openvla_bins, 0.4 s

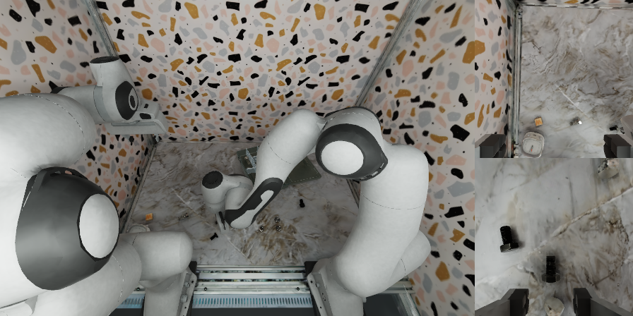R -79 248 857, 1 63 77, -34 -73 60, 36. L -345 -71 723, -1 65 76, 100 -2 3, 78. Camera 894, 1 -65 -76

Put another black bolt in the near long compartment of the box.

128 146 149 128 128 130 120 128 128 128 128 128 128 255
